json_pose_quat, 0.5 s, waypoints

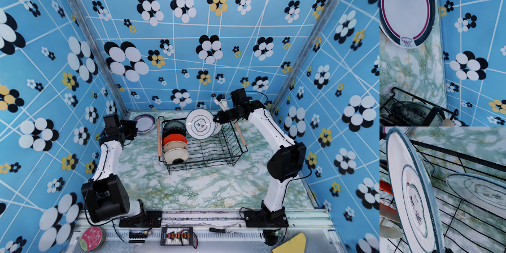R 436 -78 246, 34 60 -72, 54 -75 -38, 4. L 413 360 231, 82 -16 -54, 54 -7 84, 36. Camera -134 56 882, 64 1 -77, 0 -100 -1
{"right": {"position": [0.436, -0.078, 0.246], "rotation": [0.272, -0.901, -0.220, -0.256], "gripper": 0.004}, "left": {"position": [0.413, 0.360, 0.231], "rotation": [0.374, 0.669, 0.569, 0.297], "gripper": 0.036}}

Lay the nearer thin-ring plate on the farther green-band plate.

{"right": {"position": [0.411, -0.024, 0.281], "rotation": [0.442, -0.871, 0.109, -0.184], "gripper": 0.000}, "left": {"position": [0.356, 0.229, 0.293], "rotation": [0.434, 0.777, 0.406, 0.209]}}
